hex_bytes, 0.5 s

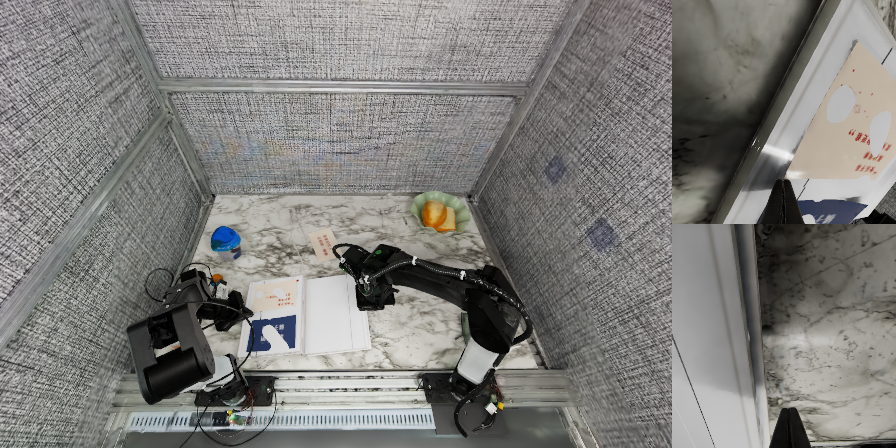R 122 791 342, 5 100 -1, 100 -5 5, 0. L -253 834 338, 53 82 23, 66 -56 49, 0. Camera 868, 1 77 64, 100 -2 0

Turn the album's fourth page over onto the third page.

7FF7D089A8028037F9FFF800800800800800800FFF
